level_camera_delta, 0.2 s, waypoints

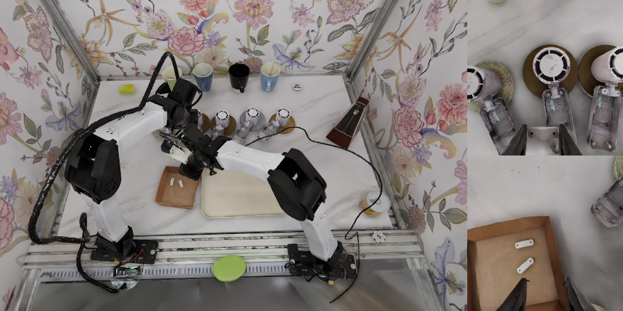R -162 806 416, -52 83 17, 33 2 94, 39. L -163 763 580, 3 87 50, 100 0 -6, 27. Camera 878, 0 87 50, 100 0 0

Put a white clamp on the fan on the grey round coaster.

R484502497501493500501 L474484503502482501473
